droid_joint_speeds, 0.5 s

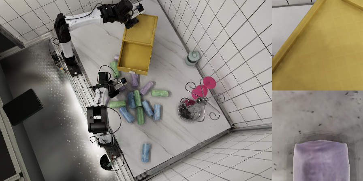R joints 65 106 59 -32 23 62, 201 -11 19, 43 2 -90, 3 -100 0, 32. L joints -5 101 93 -39 -1 0, 486 264 236, 69 -5 -73, -8 -100 -1, 0. Camera 163 -364 1391, 10 20 -97, 89 -45 0

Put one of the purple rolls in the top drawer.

[0.00, -0.21, 0.20, -0.41, -0.01, 0.00, 0.85, 0.00, 0.00, 0.00, 0.00, 0.00, 0.00, 1.00]
